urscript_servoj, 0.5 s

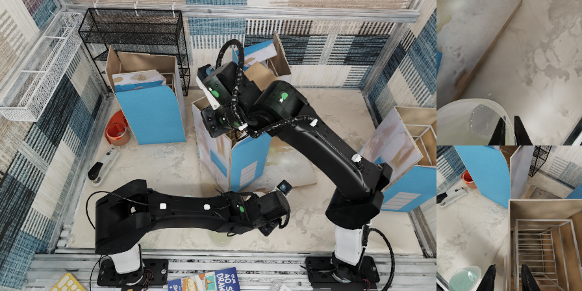R joints 57 110 137 -73 15 17, 298 62 349, 57 42 -70, 56 -83 -3, 26. L joints -76 100 64 -20 -17 -22, 148 -101 81, 39 -45 -80, -76 -65 0, 10. Camera -138 40 861, 56 1 -83, -1 -100 -2
servoj([0.9991, 1.9275, 2.3949, -1.2679, 0.2587, 0.2882]) # right
rq_move(185) # right
servoj([-1.3279, 1.7397, 1.1194, -0.3566, -0.2887, -0.3765]) # left
rq_move(227) # left

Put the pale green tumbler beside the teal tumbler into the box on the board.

servoj([0.8895, 1.8764, 2.5020, -1.2189, 0.0626, 0.0493]) # right
rq_move(184) # right
servoj([-1.3294, 1.7146, 1.1515, -0.4303, -0.3020, -0.3829]) # left
rq_move(255) # left
